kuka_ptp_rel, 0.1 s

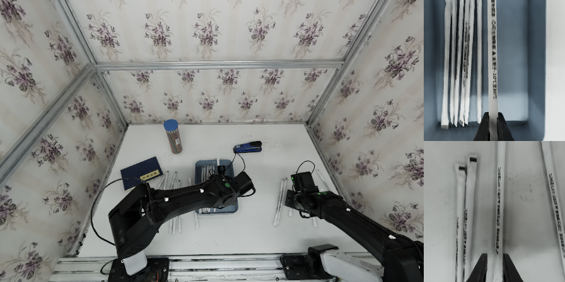R joints 7 69 28 -30 12 28, 231 -302 34, 37 -14 -92, -37 -93 -1, 16. L joints -60 105 73 -46 -20 -58, 243 10 76, 41 1 -91, 2 -100 0, 7. Camera -60 51 789, 65 -1 -76, -2 -100 0

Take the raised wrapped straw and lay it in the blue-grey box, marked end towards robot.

R: PTP_REL {A1 0.03, A2 -0.02, A3 0.03, A4 0.07, A5 0.08, A6 0.00}
R: GRIP(16.4)
L: PTP_REL {A1 -0.01, A2 0.07, A3 0.12, A4 -0.07, A5 0.00, A6 -0.01}
L: GRIP(5.1)
